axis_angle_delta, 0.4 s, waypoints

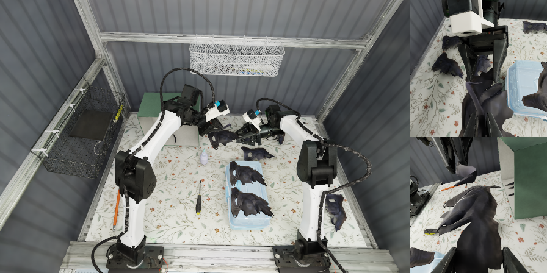R 433 -98 188, -6 96 -27, 97 -1 -25, 46. L 425 -12 261, 13 -81 -58, -99 -13 -4, 7. Camera -114 58 877, 62 -1 -78, -1 -100 1

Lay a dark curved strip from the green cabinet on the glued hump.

right position: 0.0 0.0 0.1; rotation: 0.30 -0.03 -0.95 0.7; gripper: 3.5
left position: -0.2 -0.5 -1.2; rotation: -0.04 0.91 -0.42 3.1; gripper: 0.4
